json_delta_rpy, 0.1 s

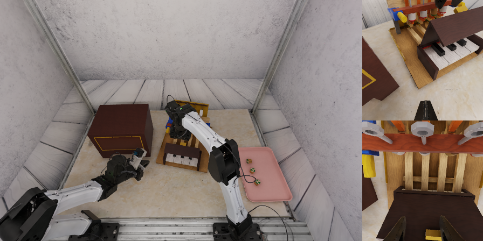R 396 -62 161, 22 4 -97, -17 -98 -8, 45. L 283 106 105, 66 -59 -47, -66 -75 2, 0. Camera -129 -73 881, 67 1 -74, 0 -100 -1

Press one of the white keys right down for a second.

{"right": {"position": {"x": -2.1, "y": -0.7, "z": 7.4}, "rotation": {"roll": -0.3, "pitch": -1.9, "yaw": -0.2}}}
